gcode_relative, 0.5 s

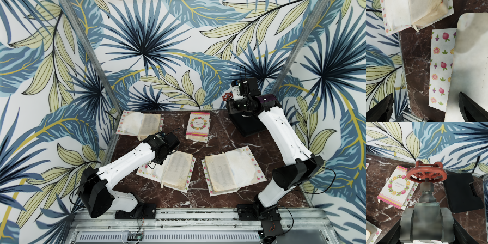R 424 -193 335, 70 9 -71, 21 -98 7, 58. L 238 245 178, 44 49 -76, -15 -79 -59, 89. Camera -140 45 879, 64 3 -77, 1 -100 -3

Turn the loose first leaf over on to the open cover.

T1 G91 G1 X0.0 Y0.0 Z0.0 A0.0 B0.0 C0.0 S17.3
T2 G91 G1 X7.9 Y31.7 Z3.2 A-2.2 B3.6 C1.2 S89.6
